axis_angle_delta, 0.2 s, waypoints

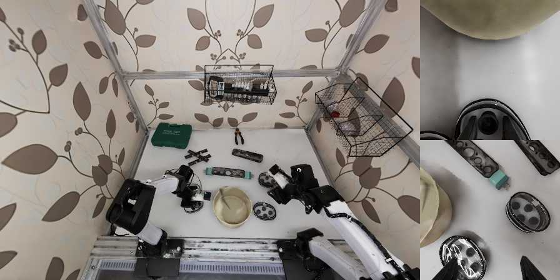R 211 -205 149, 48 36 -80, 60 -80 -1, 61. L 197 149 21, -8 -43 -90, -99 17 0, 25. Camera -145 48 887, 66 4 -75, 1 -100 -4

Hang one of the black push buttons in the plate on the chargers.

right rotation: -0.26 0.96 0.11 0.1; gripper: 6.0
left position: 0.0 0.0 0.0; rotation: 0.38 0.90 -0.19 0.2; gripper: 1.9
